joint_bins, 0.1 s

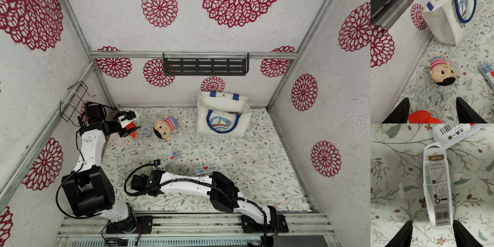R joints 77 142 126 -68 22 70, 172 178 51, 42 3 -91, 11 -99 2, 53. L joints 18 88 75 -36 53 75, 399 296 267, 63 -64 -45, -77 -42 -47, 58. Camera -128 59 886, 64 -1 -77, -1 -100 0

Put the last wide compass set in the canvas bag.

127 121 111 140 127 120 147 128 128 128 128 128 128 161
